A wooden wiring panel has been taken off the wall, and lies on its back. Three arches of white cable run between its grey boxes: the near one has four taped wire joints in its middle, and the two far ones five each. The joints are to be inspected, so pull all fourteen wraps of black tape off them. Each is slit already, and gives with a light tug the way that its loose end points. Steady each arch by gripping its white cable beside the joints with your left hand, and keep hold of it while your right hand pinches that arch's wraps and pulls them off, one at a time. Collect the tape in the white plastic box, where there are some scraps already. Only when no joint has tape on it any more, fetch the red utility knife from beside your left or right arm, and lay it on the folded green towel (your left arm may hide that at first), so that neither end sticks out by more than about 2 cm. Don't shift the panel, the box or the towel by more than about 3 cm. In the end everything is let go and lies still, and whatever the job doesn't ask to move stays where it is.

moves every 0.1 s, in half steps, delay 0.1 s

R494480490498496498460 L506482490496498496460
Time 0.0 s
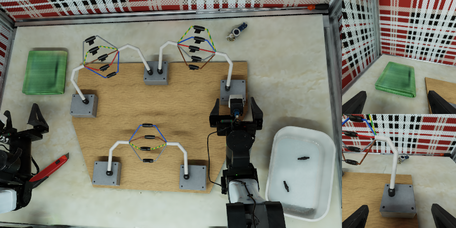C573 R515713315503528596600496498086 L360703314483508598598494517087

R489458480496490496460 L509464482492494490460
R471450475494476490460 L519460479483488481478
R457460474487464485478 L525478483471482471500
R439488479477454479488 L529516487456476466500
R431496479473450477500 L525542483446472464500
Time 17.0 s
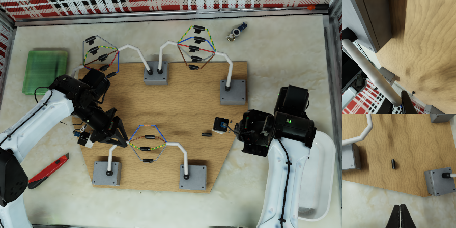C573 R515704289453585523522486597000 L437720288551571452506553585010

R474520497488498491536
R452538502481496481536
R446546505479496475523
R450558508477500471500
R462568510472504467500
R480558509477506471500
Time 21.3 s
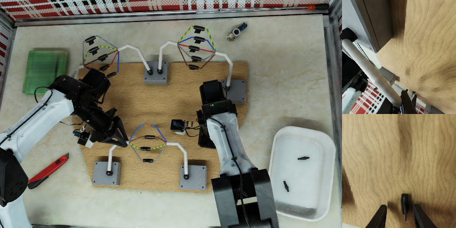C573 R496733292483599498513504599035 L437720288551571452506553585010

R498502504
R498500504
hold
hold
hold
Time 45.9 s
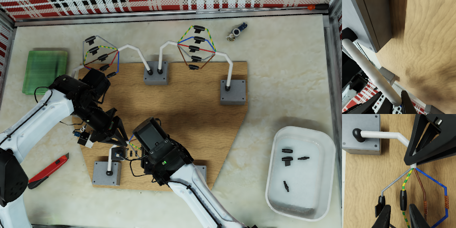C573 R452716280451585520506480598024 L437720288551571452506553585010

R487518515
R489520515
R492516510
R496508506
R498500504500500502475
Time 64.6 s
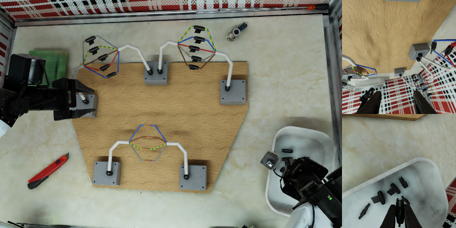C573 R551721270492585552555460573010 L419692315556580523496475597044

R540566496494518490491 L441490571545466512500
R530554495494516494491 L441490573544464508500
R522546491494514496491 L445492571544462506500
R512538489492512500491 L455494554532466504500
R503534486492510502491 L462492546524468503500
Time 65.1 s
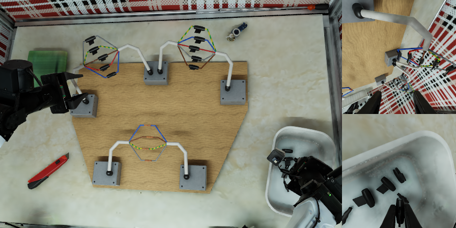C573 R559729271501585552557457570010 L412691326549570552486448584044

R497532486492508504491 L466490540520470501500
R493532484492508506491 L466500536516470499500
R489532482490508506491 L467508530512472497500
R487530481490508508491 L467510528510474498500
R487530481490506508491 L471510523506476498500
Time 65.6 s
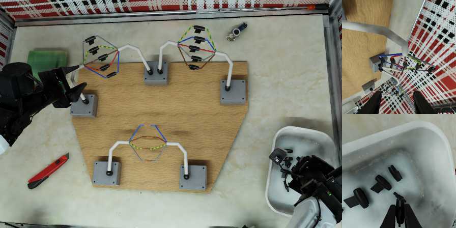C573 R561729272503585553557455569010 L410690333544562565481436574044

R487528481490506508491 L471514521502478498500
R487528481490506508491 L473520519498478498500
R487524483492506506491 L473530517494480498500
R493514488494504504491 L473538513490480498500
R498506494 L472544509488482499500
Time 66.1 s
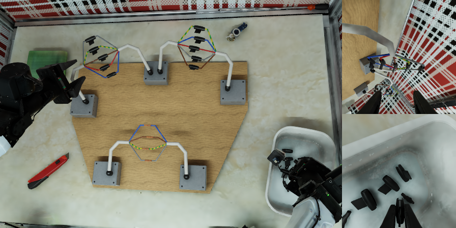C573 R559732270502587550560459569010 L410687336543556571478430568044

L472546507486482501500
L474546505486484501500
L476542503486484501500
L476542503486484499500
L476542503486484499500
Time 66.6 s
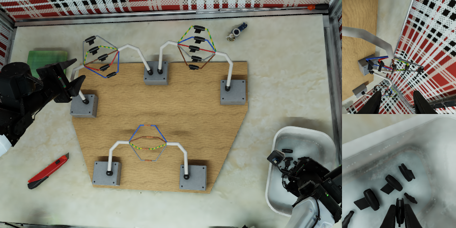C573 R559733269502587549561460569010 L410688337543555572477430568044

L476542503486484501500
L478538501488486501500
L486524499490490500500
L492512498494494500500
L496504498
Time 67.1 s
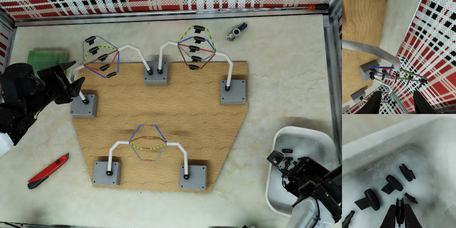C573 R559733269502587549561460569010 L407692337538559571473433569044

hold
hold
hold
hold
hold
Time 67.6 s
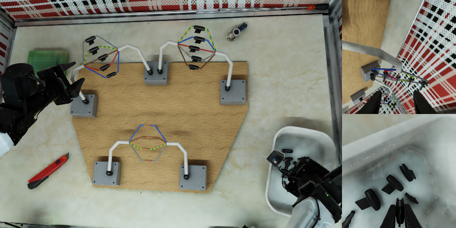C573 R559733269502587549561460569010 L406693337537560571472434570044

L502496502
L502496502
L502496502
L502496502
R500500500500500500516 L499510516
R500500500500500500516 L496522532
R500500500500500500513 L494528540502498500500
L498522542
R494478498 L504506534510502498500
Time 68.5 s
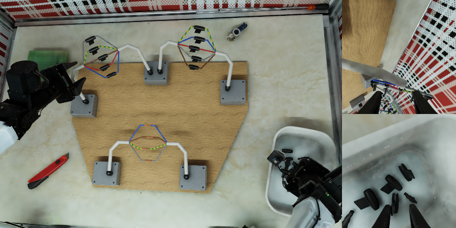C573 R559733269502587549561460569024 L405700341535563569472437572044

R486454497 L506496532512502497500
R472430505502492500500 L505490524512504497500
R456420510504484500500 L505486518510504498500
R445426513502480504500 L507486514508504498500
R427440515502476508500 L507484512508504498500
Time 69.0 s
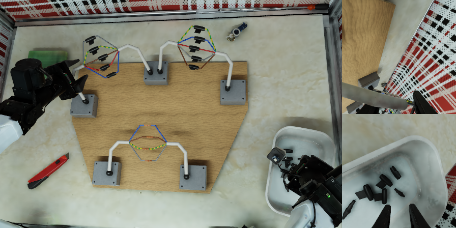C573 R557722271503586551557457570024 L404703344535562570471436571044

R419448522502474510500 L507486512508504500500
R415452526504472510500 L506486510506504500500
R413458528506474510500 L506486508506504500460
R413464532508478510500 L506486508506504500460
R412468534508480508500 L506490506506504500479
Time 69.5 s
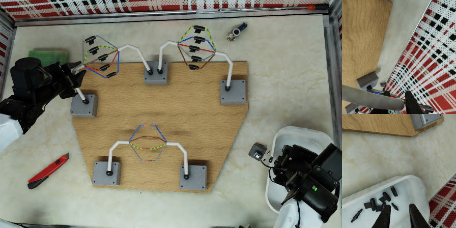C573 R544712277491585552544456578024 L404702345535561571470436571017

R414472536508482508500 L504490504506506502488
R416474538510484508500 L504492504506506502488
R422476540510486506500 L504490504506506502488
R424478544512486503500 L504492504506506502490
R426478548514486501500 L504492504506506502490
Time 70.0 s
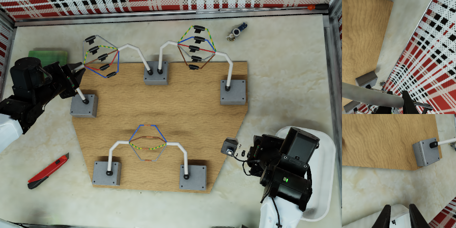C573 R525709283478582552532456584024 L405702345536561571469436571013

R428478549514488501500 L504492504506504502490
R430478551514488501500 L504492504506504502490
R430480553514488501500 L504492504506504502490
R431478555516488501500 L504492504506504502490
R429478557516488503500 L504492504506504502490
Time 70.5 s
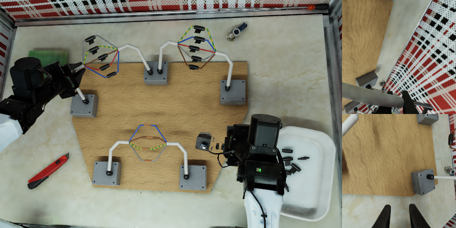C573 R509707290468580551520453586024 L405702345536561571470436571013

R427476560516488503500 L504492504506504502490
R427476560518488503500 L504492504506502502490
R425474558518488503500 L504492504
R423474558518486503500 L504492504
R423474560518486503500 L504492504
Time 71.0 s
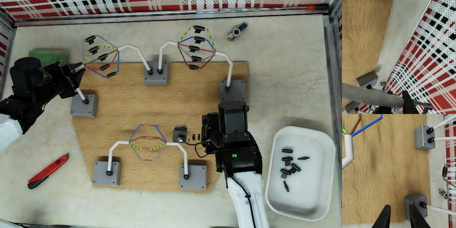C573 R493706298460577550509449586024 L405702345536561571471436571013

R421474560518486505500 L502492504
R419474558518486505500 L502494504
R419474556518484505500 L502494504
R417474556520484505500 L502494502
R416474554518484505500 L498494504
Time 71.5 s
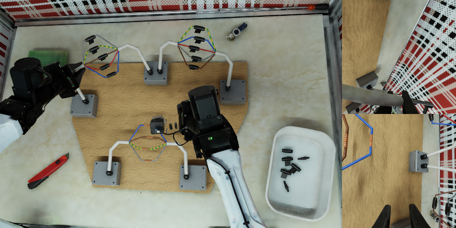C573 R477705307452574548498445583024 L405702345536560571472434570012

R414474552518482507500 L498494502
R412474554518482507500 L498494502
R412476552518480507500 L500494502
R410476548518478507500 L498496502
R408478546518476507500 L498496500
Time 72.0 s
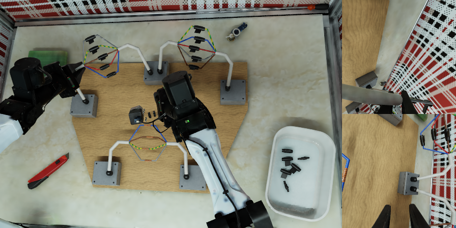C573 R461704316446570546490440579024 L405702345537560572472434569010

R406478544518476507500
R406480544516474507500
R406484544516474507500
R408488542516474507500
R416492536514474507500
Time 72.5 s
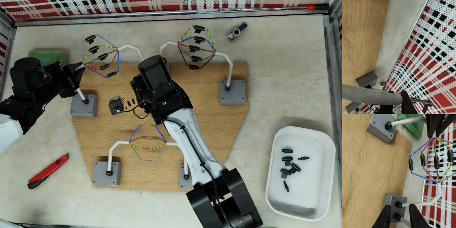C573 R445703326438566542481435573024 L405702345537560572472434569010

R433494525512478505500
R445498521512482505500
R453502516510486504500
R455506516508486504500
R459504514508488504500
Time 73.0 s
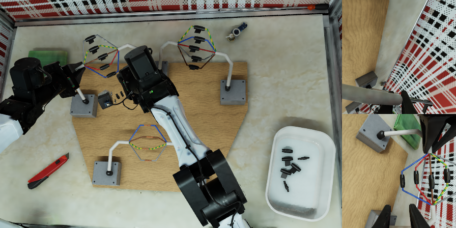C573 R435704332433563539475432569024 L405702345536560572472434569010

R467504512506490504500
R472504507506492504500
R472506507506494504500
R474506507506494504500
R472504509506494504500
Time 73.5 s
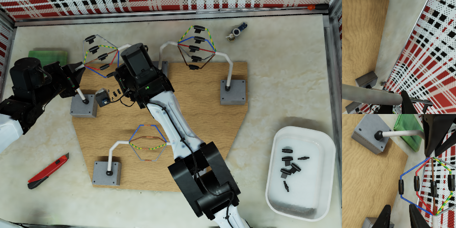C573 R432706334432563537473431568024 L405702345536560572472434569010

R475502511506496506500
R476498507506496506500
R476498505506496506500
R478496503506496504500
R478494503506496506500
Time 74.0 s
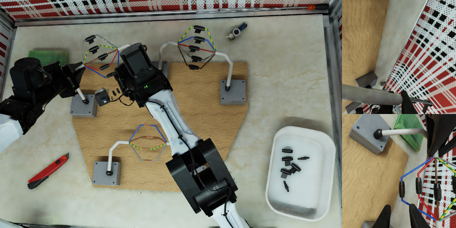C573 R431708335432563537473431568024 L405702345536560572472434569010

R480494503506496504500
R482492503506496504500
R484494503504496504500
R490496500
R496496500
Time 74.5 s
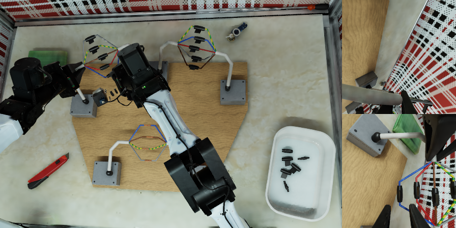C573 R429707335431562537473430566024 L405702345536560572472434569010

R498498500
hold
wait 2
R494514502496500498500
R488526507492498498500
R482536511492498498500
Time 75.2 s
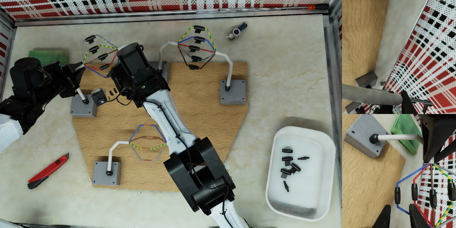C573 R428707336430561537473429565024 L405702345536560572472434569010

R484540509490500496500
R486536507492500496500
R488528509494500498500
R489522513
R489520517
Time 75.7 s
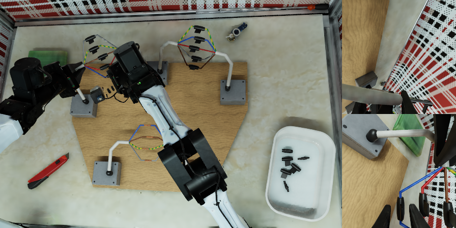C573 R424713339430562535472430566024 L405702345536560572472434569010

R492514510
R498510502494502498500
R504508496494502498500
R504508494494502498500
R504508494494502498500
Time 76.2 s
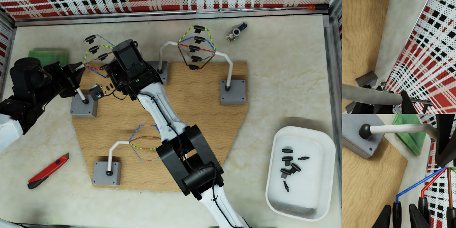C573 R423715341429561535472430566024 L405702345536560572472434569010

R504508496494502498500
R504506496494502498500
R502506496
R500502498498502500475
R500500500498502500475
R500502500500502500490
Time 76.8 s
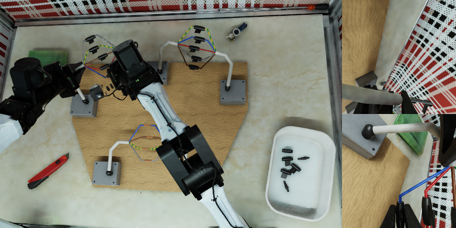C573 R423716341430563534472432567010 L405702345536560572472434569010

R500502500500500500491
R500502500500500498491
R502496496496488510491
R504492494491476520491
R504490490487466531491
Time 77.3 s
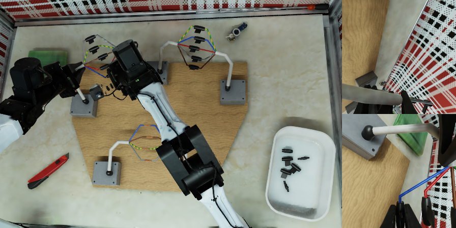C573 R423715341429562533472432568010 L405702345536560572472434569010

R501486484486458539491
R505482482488456539491
R509478480488456539491
R521470477493472524491
R533464476498488510491
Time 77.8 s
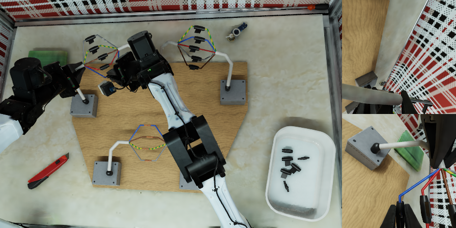C573 R423715340413548512472433569010 L405702345536560572472434569010

R531468481500494504491
R527470481
R523474485
R517478487
R514474489
